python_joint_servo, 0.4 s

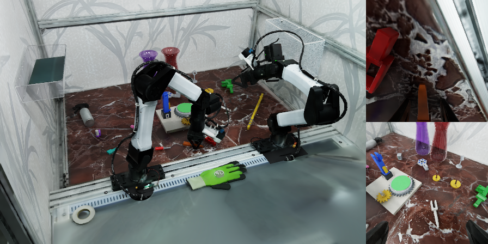R joints -2 39 38 -32 -33 -20, 246 -225 221, 72 52 -46, 59 -81 0, 93. L joints -70 102 60 -48 -2 52, 103 28 15, 2 2 -100, -85 53 -1, 37. Camera -805 397 861, 76 -26 -60, -32 -95 0
right.servo_j([-0.039, 0.688, 0.659, -0.552, -0.580, -0.356])
right.gripper.move(0.093)
left.servo_j([-1.220, 1.772, 1.044, -0.843, -0.032, 0.901])
left.gripper.move(0.037)

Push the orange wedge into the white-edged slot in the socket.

right.gripper.move(0.094)
left.servo_j([-1.221, 1.771, 1.042, -0.836, -0.042, 0.891])
left.gripper.move(0.033)
